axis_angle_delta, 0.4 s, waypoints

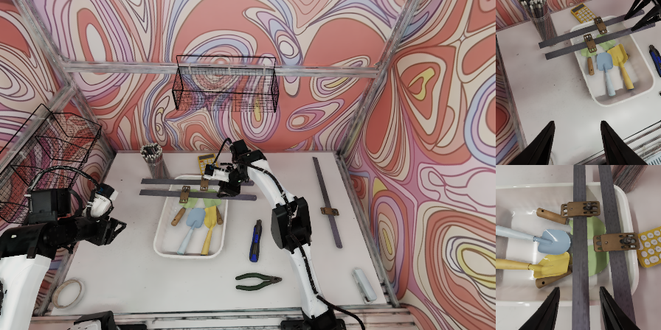R 459 -5 123, 3 60 -80, 100 -7 -1, 51. L 258 287 256, 56 -24 -79, -38 -92 1, 59. Camera -77 -74 910, 64 -4 -76, -3 -100 3

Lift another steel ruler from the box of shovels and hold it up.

right position: 0.5 2.7 -3.6; rotation: 0.40 -0.85 -0.35 2.0; gripper: 5.0
left position: 0.0 0.0 0.0; gripper: 6.0
